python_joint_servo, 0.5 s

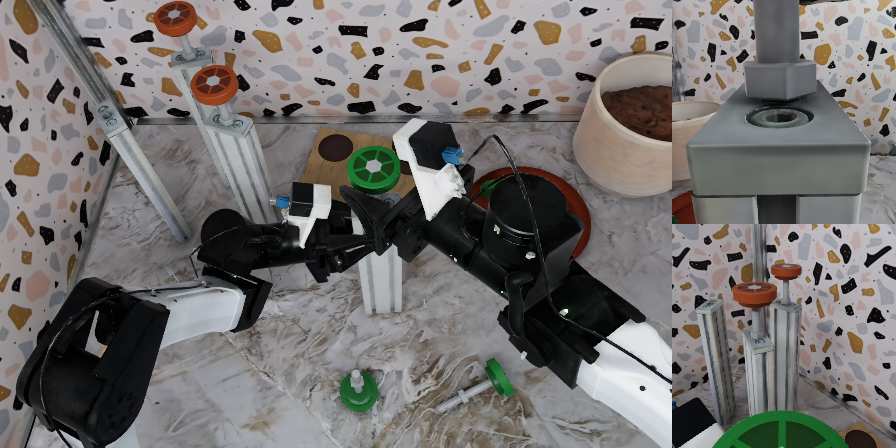R joints 37 80 66 11 -11 0, 350 3 378, 67 74 -5, 74 -67 0, 75. L joints -23 111 53 78 62 -17, 352 5 250, 8 -98 16, -100 -8 0, 30. Camera 0 -10 853, 51 10 -85, 6 -100 -8
right.servo_j([0.650, 1.402, 1.161, 0.187, -0.196, 0.004])
right.gripper.move(0.075)
left.servo_j([-0.393, 1.938, 0.919, 1.361, 1.091, -0.299])
left.gripper.move(0.030)

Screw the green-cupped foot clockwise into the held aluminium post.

right.servo_j([0.650, 1.402, 1.161, 0.176, -0.196, 0.004])
right.gripper.move(0.058)
left.servo_j([-0.394, 1.938, 0.925, 1.339, 1.107, -0.292])
left.gripper.move(0.000)
